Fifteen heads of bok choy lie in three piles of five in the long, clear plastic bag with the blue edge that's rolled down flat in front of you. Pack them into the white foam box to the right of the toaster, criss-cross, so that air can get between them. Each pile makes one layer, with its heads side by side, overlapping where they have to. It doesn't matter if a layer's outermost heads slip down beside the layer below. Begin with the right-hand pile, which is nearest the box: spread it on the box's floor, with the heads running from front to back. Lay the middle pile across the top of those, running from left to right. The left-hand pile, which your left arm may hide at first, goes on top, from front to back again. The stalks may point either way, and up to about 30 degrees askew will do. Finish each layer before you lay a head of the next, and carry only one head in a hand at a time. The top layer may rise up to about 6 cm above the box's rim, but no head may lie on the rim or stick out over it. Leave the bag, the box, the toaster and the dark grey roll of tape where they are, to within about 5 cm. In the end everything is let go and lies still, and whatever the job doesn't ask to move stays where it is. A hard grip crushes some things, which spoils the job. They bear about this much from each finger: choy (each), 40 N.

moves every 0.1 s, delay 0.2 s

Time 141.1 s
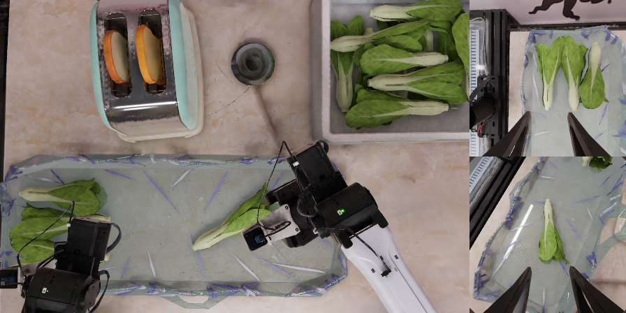C586 R517713233450584480461499592058 L416707209459591498496500600058

R501503496
R501502498
R500502498
hold
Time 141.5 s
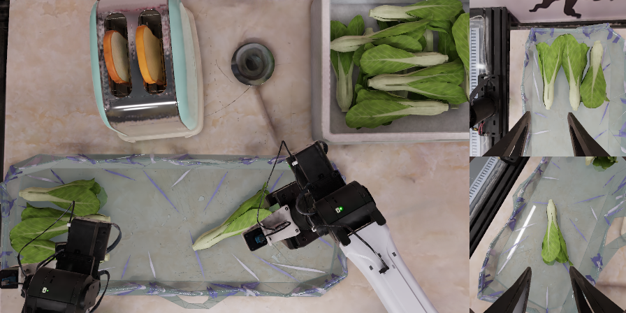C586 R517714232451584477461502592058 L416707209460592498496500600058

hold
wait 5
R485507504502501501500 L498512507503502499500
R471515506503502502500 L497524513506505499500
R455527502503501502500 L492539513506506499500
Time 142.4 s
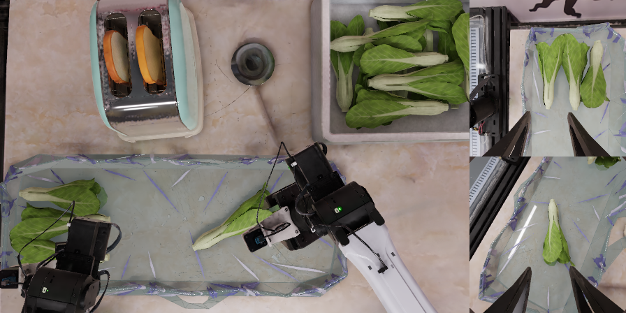C586 R517715231451584477460502592058 L416707209460592498495500600058

R447537500503500502500 L488547511505506500500
R451542499 L485545511505505500500
R458542499503501502500 L484542511505505500500
R469538501503502501500 L485537510504504500500
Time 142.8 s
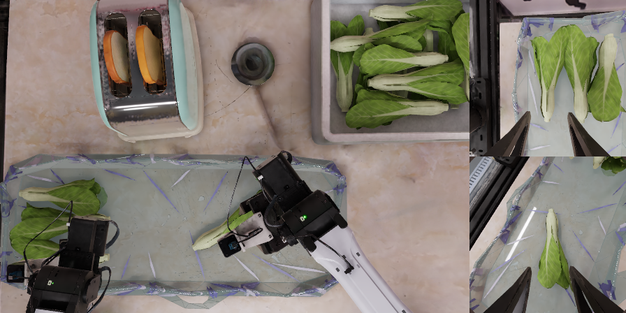C586 R502725227451584475457502590058 L412721208461592499497500600058

R476535502503502501500 L486532508503504501500
R483528502503502500500 L489525507502503501500
R487524501 L491521504501503501500
R492517504502502500500 L494515503
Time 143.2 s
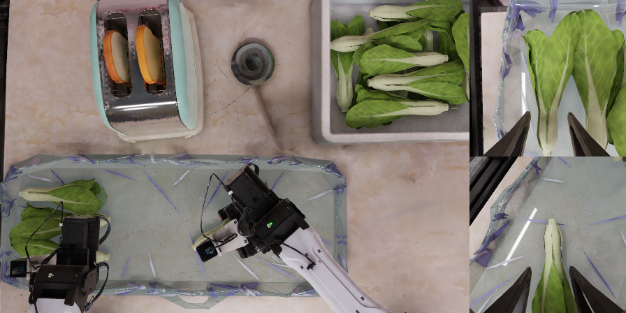C586 R494736223452583474456503590058 L408731208461592499497500600058

R495514506 L496512501
R498513507502501500495 L498510500501502501495
R500513506502501499495 L498510499500502501495
R500511505502501499491 L498508498500502501491
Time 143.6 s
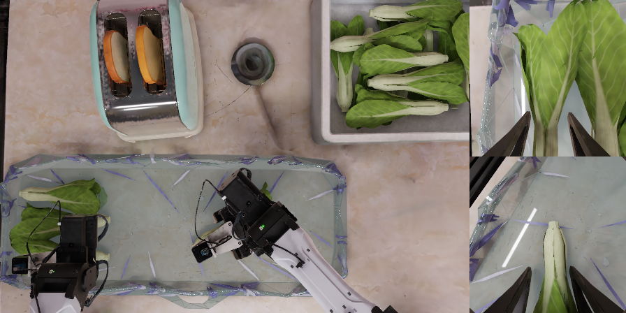C586 R493741222451583474457503590057 L407734209461592500497499600056

R501509505501501499491 L498506498500502501491
R503510503500501498491 L498505496499501501491
R504510500499501497491 L498505495498501501491
R507502498498501496491 L498497490496502501491
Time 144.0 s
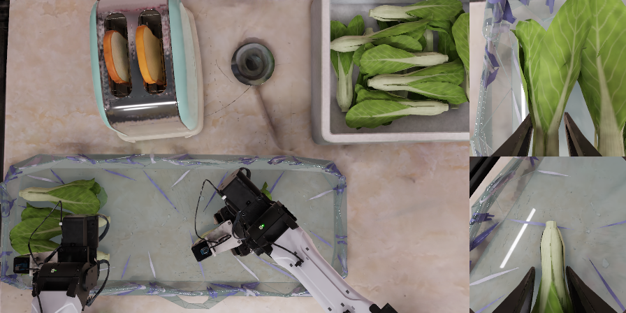C586 R492741223450583475457501590044 L407736208461592500498499600044

R509495495496501495491 L498489486494501501491
R510477495496501494491 L498472486494501501491
R510460495497501494491 L498456490495501501491
R502446503501501499491 L498450502502502501491
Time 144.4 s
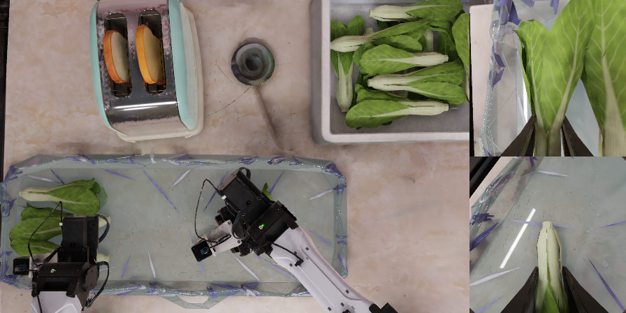C586 R493741222452584473457504590035 L407733206461592495498504600034

R495436511506501503491 L498453507504502501491
R494448511507501504495 L498471501502502501495
R498465508505501503495 L498486497499502501495
R502481503503501501495 L498495494498502501495
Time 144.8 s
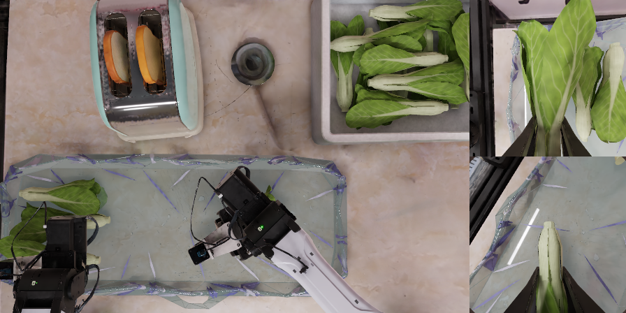C586 R492728223452584473457504590032 L407719210461592501497498600032

R502487503502501500506 L498497496499501501506
R500487505503501501500 L498497499
R500486505504501501500 L498497501
R499486506504501502500 L498497501
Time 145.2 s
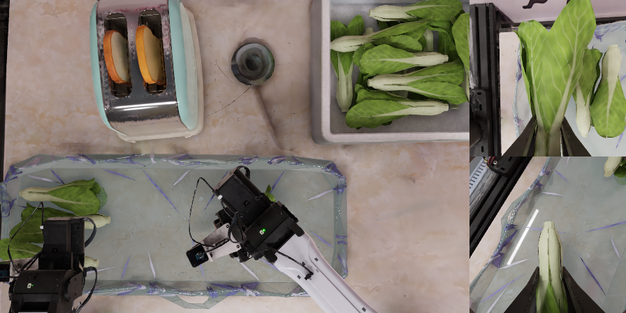C586 R493727222453584472457505590032 L407718208461592498498501600032

R498487506504501502500 L498497501
R498490505503500502500 L498498501
R499496503
hold
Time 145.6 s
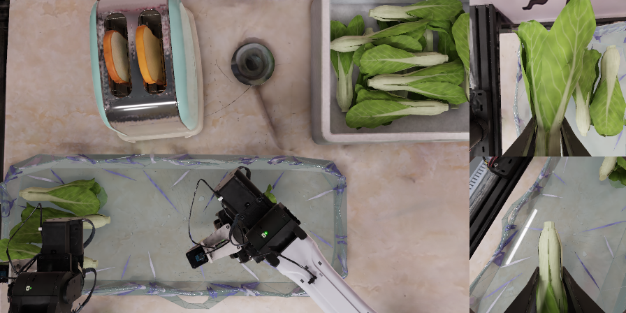C586 R493723223452584475457502590032 L406718208461592499498500600032

R501502500
R501502500
R500502499
R500502499
R500502499
R500502500
R500502500
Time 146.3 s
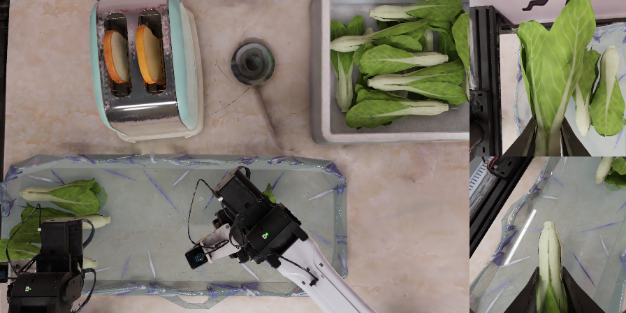C586 R492723224452584475457502590032 L406718208461592499499500600032

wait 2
R512492505498504499500 L516496497500503500500
R525482511497508498500 L533491494499505500500
R539466521497514499500 L556485497499513500500
R547451530499518500500 L569480500500516500500
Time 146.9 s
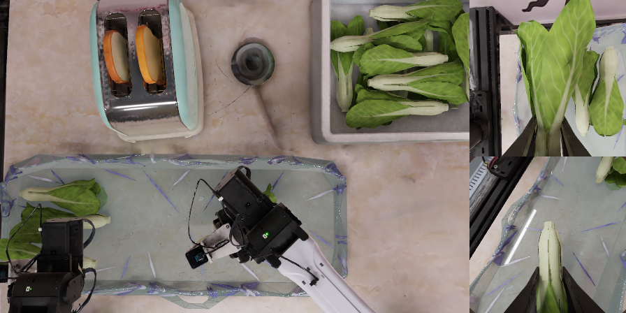C586 R494723224452584475459503591032 L410717209460592501503501600032

R550440536501520502500 L579484502500520499500
R550437539501522502500 L583492501499521500500
R553447542501526502500 L585503500497523500500
R554456545501529503500 L587509500497524500500
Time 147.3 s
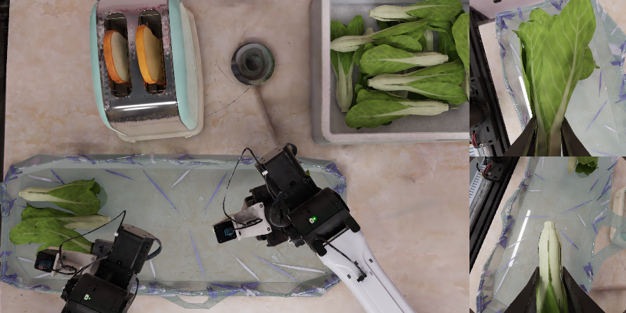C586 R510706238447584488478500598032 L435711214463591516531496595032

R559469549501534503500 L587514500497525500500
R562476555503538504500 L589516501498526500500
R565484558504542505500 L590518501498526499500
R567487562506544505500 L590519502498527499500
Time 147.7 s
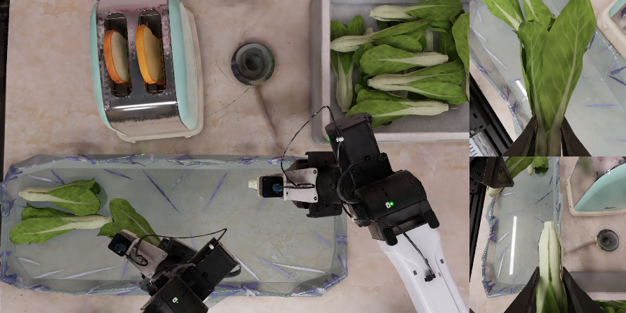C586 R529696253444582508512499599032 L464714218468591525558498581032

R569491562505545505500 L583524502498525499500
R570494562505546505500 L577529501498523499500
R571496562505546505500 L560536499498517500500
R572499563505547505500 L548541498498513500500
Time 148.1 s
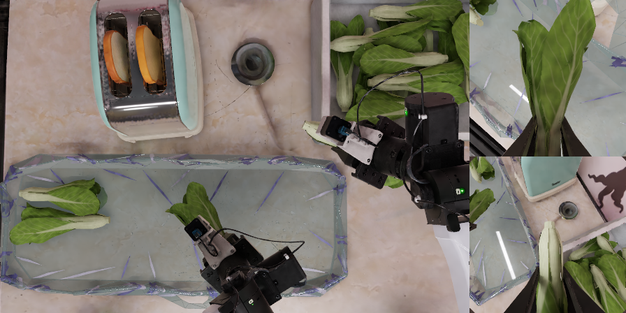C586 R550693270451580535554496584032 L492720222477591533577497563032

R573502564504547505500 L529539496498508501500
R575504567504548505500 L519534495498505501500
R576504566504548504500 L510524494498503501500
R577503563504547504500 L505517493498503502500
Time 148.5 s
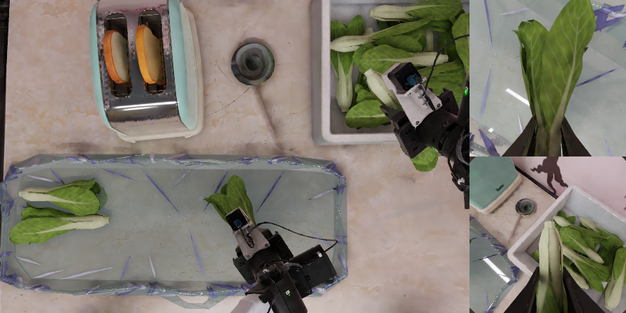C586 R571693286469578555586498552032 L502731223479591535583498556032

R569509556502542503500 L502511492498502502530
R562516550501537502500 L500509491497502503530
R546532536496528502500 L497508490497502504518
R533545526493520502500 L495507490496502505500
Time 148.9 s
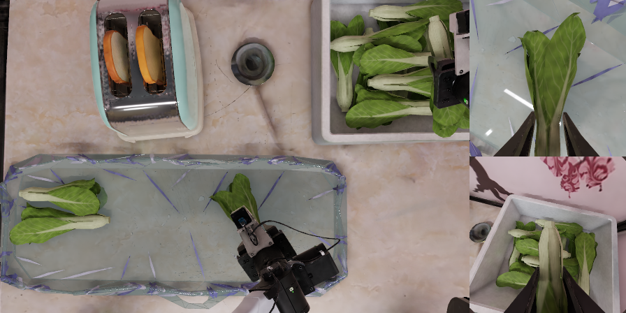C586 R590694304492575565599499513032 L504733224480591535583497555061

R520554515490512502500 L493494489496502506500
R512556509489507501500 L491482488496502507500
R508548506491505501500 L490468490496500505500
R507538506494504500500 L487458492497499503500
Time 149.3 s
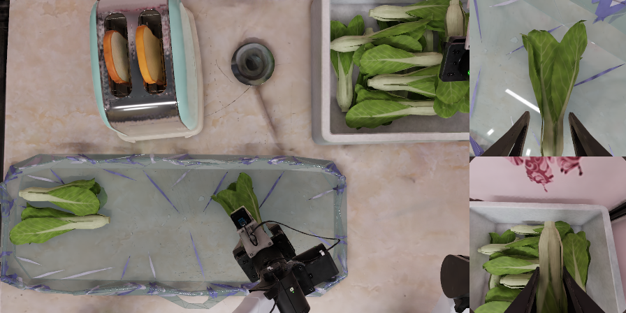C586 R596707309499581558600501500032 L503731223478591534583499555061

R506525506498503500500 L475455498498495501500
R506515507 L464457502499491500500
R506510506501503499521 L443469511499484500500
R506509506501503499521 L428481515498480501500
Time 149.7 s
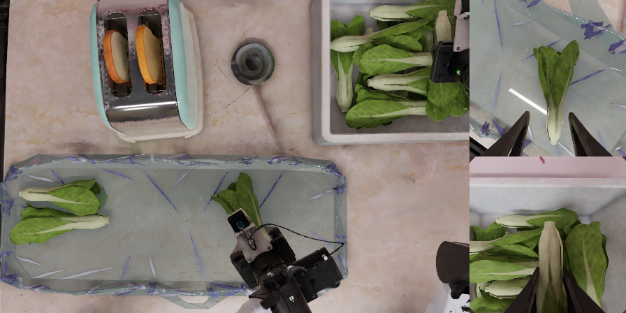C586 R596714309499585553600502499032 L499719224478591534582499557061

R506507506501503499513 L416492515497477502500
R505505507501503499500 L415495514497477502500
R506493507504503499500 L416496513497478501500
R506482508507503499500 L418495514497478501500
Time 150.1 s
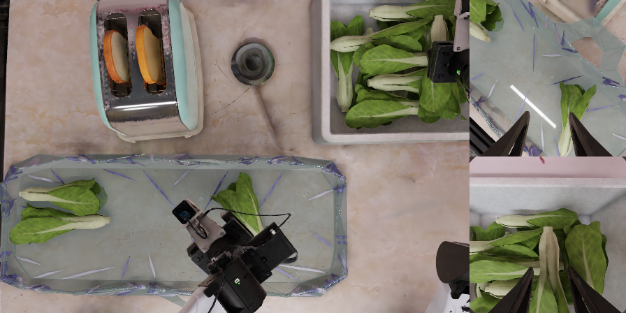C586 R596714309499585553600501499052 L474713230470591528566499575061

R505470503508503499500 L420495515497479500495
R505453499511502498500 L421496515497480500500
R500442489512502498500 L422497514497481500500
R495437481512501498500 L423497514497481500500
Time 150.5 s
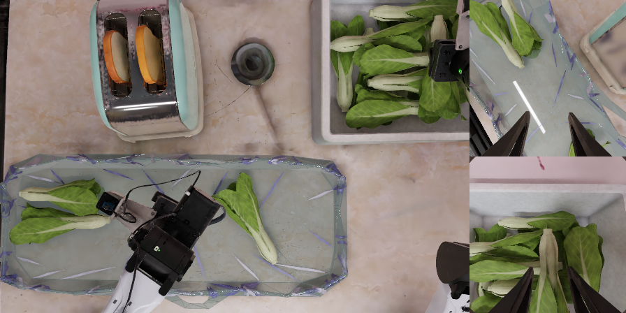C586 R596710309500583555600501499052 L445710236464592518541499591057

R483448470510499498500 L427497515498482500500
R473463464507497498500 L431497516498482500500
R459484454503494499500 L443496517499485499500
R449493452502493499500 L452499516499487499500
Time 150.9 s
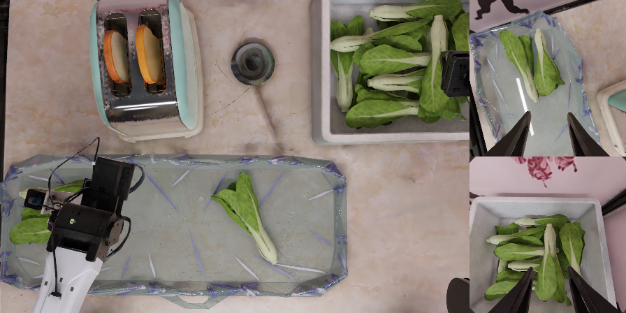C586 R593695296499581559600501500052 L418708239460592507516499599057

R445499448501492499505 L474504509497493499500
R447498448501493499505 L491506504497498499500
R449498449502494500505 L503506501497501499500
R450499449502495500500 L505506500497501498500
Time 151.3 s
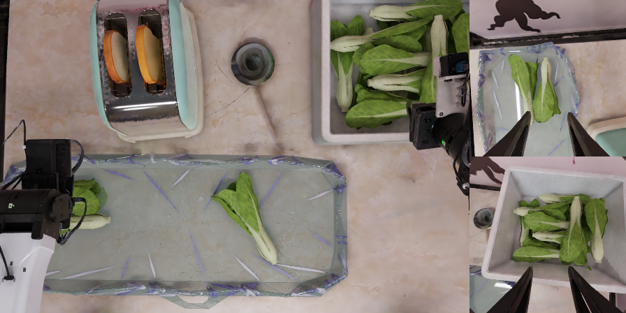C586 R575696275492584554599501512056 L405706242459591503503498600057

R450503449502496500500 L506506500498502498500
R450505451503497500500 L506506500498502498500
R450510452504497500500 L506506500498501498500
R451513452504498501500 L504505499
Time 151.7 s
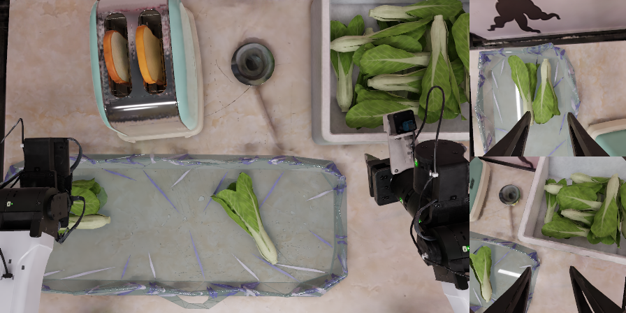C586 R558697253487585550597501523058 L405707242459591503503498600057

R452516453505498501500 L504504499
R452518454505499502500 L504501499
R451519454505499502500 L503500499
R451519454505500503500
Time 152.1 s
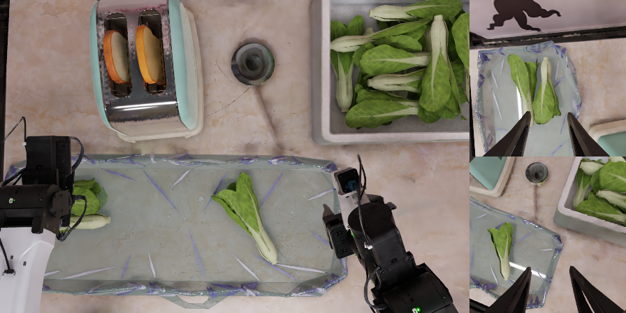C586 R541703232482586548594501534058 L405708242460592502503500600057

R452518456505500503500
R453517458505500503500
R459515464505498503500
R464514469504497502500
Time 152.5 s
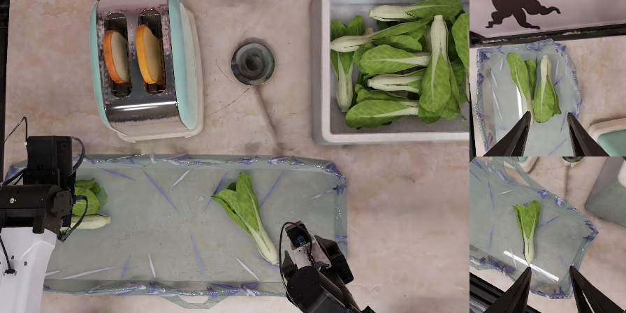C586 R526711212477586545589501545058 L406708242461592502504500600057

R480511485503501501500
R490508498503504500500
R498505507503505501500
R499504508503505500500
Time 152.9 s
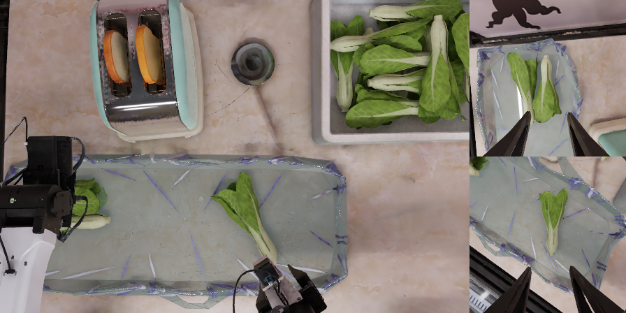C586 R517713202473586544586501551058 L406708242461592501504500600057

R499504508503504500500
R499504507503504500500
R499504506503503500500
R499503504
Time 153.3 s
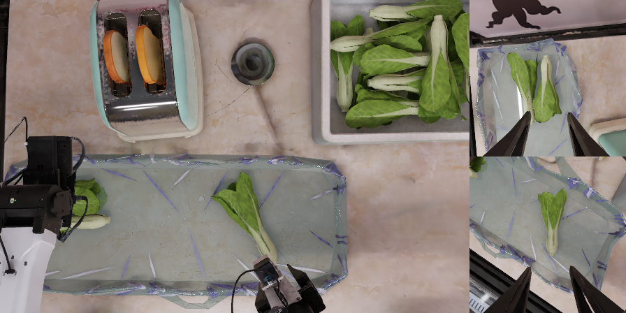C586 R517713203474585546587501549058 L406708242461592501504500600057

R500501503
R499500501
hold
hold
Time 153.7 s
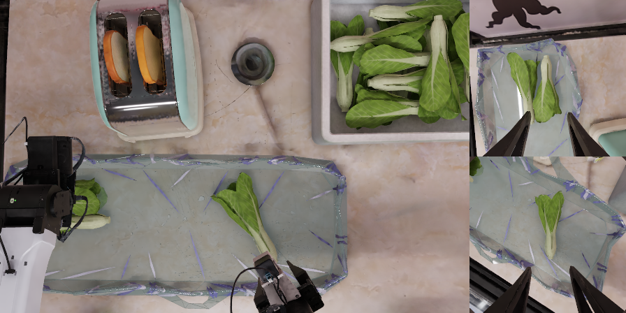C586 R517714204474584548588500547058 L406708242461592501504500600057

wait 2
R492508509501499502500 L495511506503500501500
R484515519502498505500 L491522511505499501500
R480528528502498505500 L485537511505499501495
R479534532502498505500 L479545511504498501495
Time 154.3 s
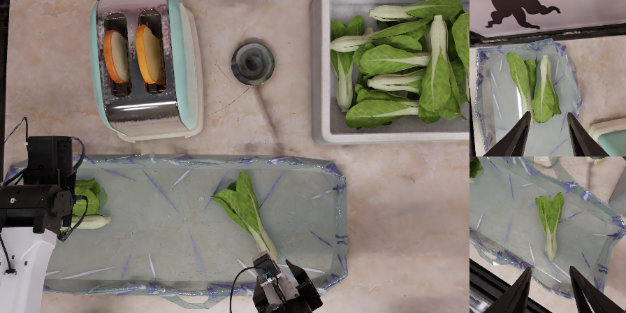C586 R515717206474583549588500547058 L406710242461592502504499600057

R479535530502497504500 L475548510503499501500
R480534527501497504500 L476548509501500501500
R482528522501497504500 L480542507
R484525519501497503500 L483537506501501500500
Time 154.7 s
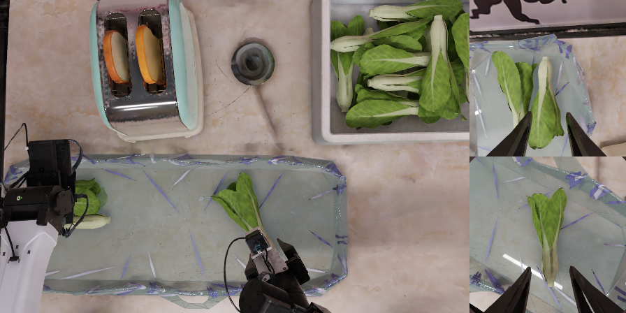C586 R512731214476584548589499545058 L400723242461592502500498600053

R487518514501497503500 L486530505500501500500
R490515511500498502500 L488526504
R493510507 L492522502
R495508504 L495519500
